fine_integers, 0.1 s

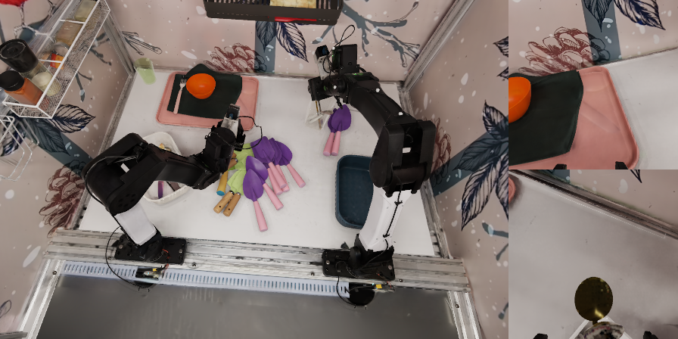R 541 -177 169, 66 21 -72, 38 -92 8, 55. L 393 95 143, 97 -11 -23, -15 -97 -16, 26. Camera -131 -3 843, 45 2 -89, 7 -100 1
54090,-17735,16866,-27905,-5982,-11370,5469,39266,9475,14307,-24148,3458,-19251,2605

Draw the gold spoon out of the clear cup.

55049,-17303,16267,-27874,-6453,-11233,5590,37219,7297,14667,-23114,3423,-19882,2628
